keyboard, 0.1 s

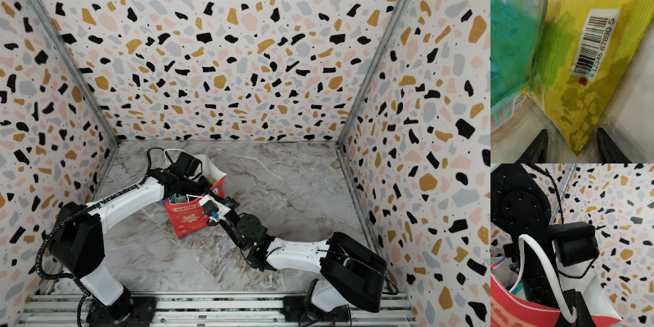R -105 602 388, -63 -19 75, 74 -43 52, 4. L -100 745 453, 60 78 19, 59 -59 56, 47. Camera 888, 1 77 64, 100 -1 0

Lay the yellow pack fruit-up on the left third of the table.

R> x2 L> a5 r1 w1 i2 e1 j3 x6
